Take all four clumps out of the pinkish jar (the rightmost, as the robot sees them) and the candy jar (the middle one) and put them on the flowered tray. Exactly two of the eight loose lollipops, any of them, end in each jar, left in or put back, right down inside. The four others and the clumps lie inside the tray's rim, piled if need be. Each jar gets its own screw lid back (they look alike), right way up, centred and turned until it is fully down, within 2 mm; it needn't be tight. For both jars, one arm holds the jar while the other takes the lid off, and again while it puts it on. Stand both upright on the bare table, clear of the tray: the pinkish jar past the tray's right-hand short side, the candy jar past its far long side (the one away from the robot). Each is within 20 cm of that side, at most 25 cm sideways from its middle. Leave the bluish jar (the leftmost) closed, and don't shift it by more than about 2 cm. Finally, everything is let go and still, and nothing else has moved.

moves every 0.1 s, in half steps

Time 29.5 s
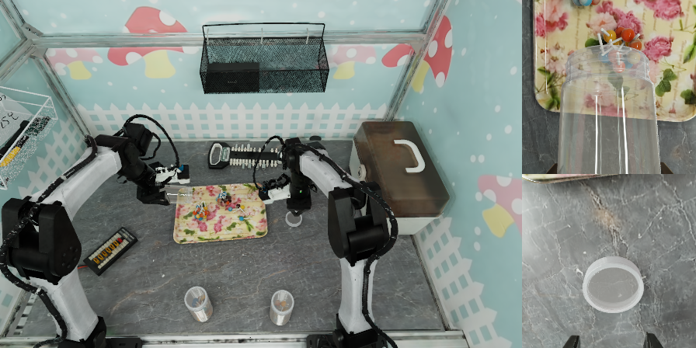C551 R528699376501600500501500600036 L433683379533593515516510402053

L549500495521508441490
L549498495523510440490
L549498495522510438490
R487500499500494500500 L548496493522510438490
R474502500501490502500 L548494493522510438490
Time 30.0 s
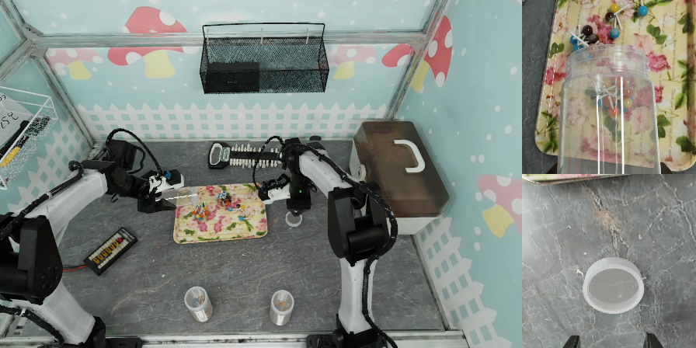C551 R528699376501600500500500600036 L438683375561575525519517403053

R445502500504480502500 L546492494521508441490
R425500501507470503500 L542488494521508444490
R425498506507470503500 L536488496519506452490
R422496508508468505500 L534486494518506455490
R421496511508468505500 L532486494517506456490
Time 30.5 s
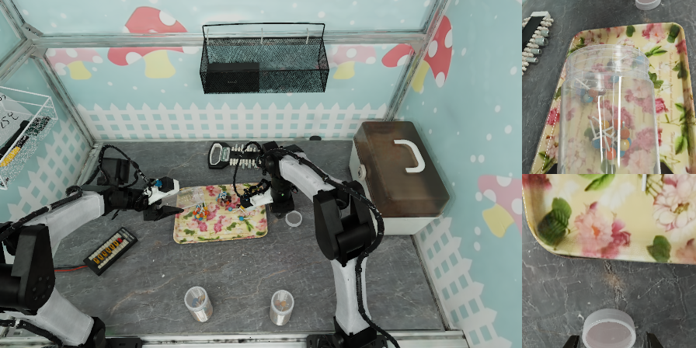C551 R514701375500600501483499599036 L443682373579553532523523405053

R422496508508468505500 L531488492515506457490
R414496508508464505500 L528488491517506456490
R413496506508464505500 L527488490516508454490
R418496506507466503500 L526486488517508456490
R428500504507468503500 L522486490514508460490
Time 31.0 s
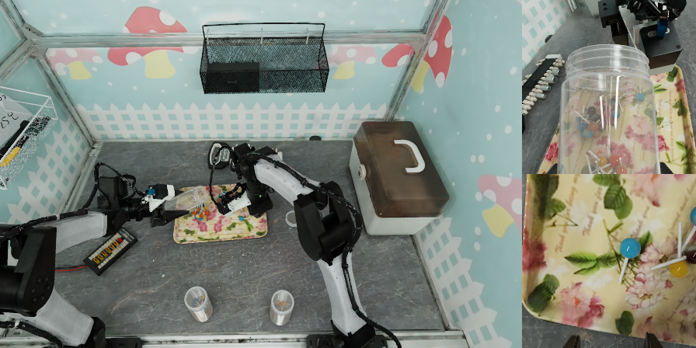C551 R496701376497600506462494592036 L447681372589530535528526408053

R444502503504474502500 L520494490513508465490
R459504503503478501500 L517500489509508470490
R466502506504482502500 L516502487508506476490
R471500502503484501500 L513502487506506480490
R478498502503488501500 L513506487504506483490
